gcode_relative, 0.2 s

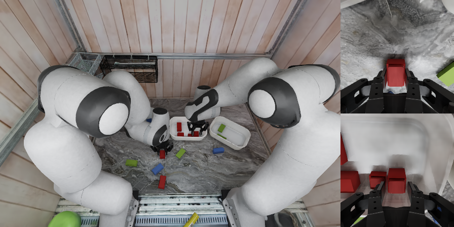R 388 -121 50, -23 1 -97, -2 -100 0, 40. L 263 98 27, -19 0 -98, 1 -100 0, 29. Camera -125 58 879, 63 -1 -77, -1 -100 0

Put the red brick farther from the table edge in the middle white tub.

T1 G91 G1 X0.4 Y-0.2 Z6.5
T2 G91 G1 X-0.1 Y0.0 Z6.6 A0.0 B-0.2 C0.0 S0.3
